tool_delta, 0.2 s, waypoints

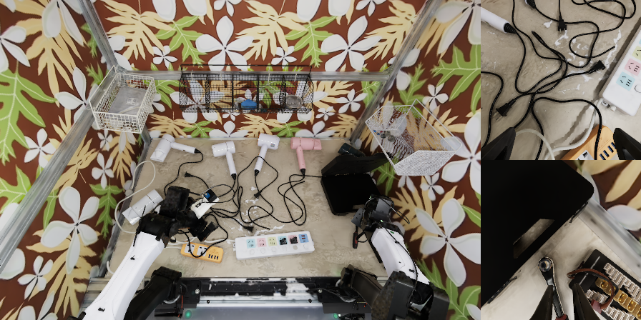R 503 821 342, 41 81 42, 74 -3 -67, 21. L -115 732 317, 48 78 40, 65 -1 -76, 95. Camera 887, 0 78 62, 100 0 0

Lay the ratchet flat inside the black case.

R494490498514506481499 L500500500500500500501
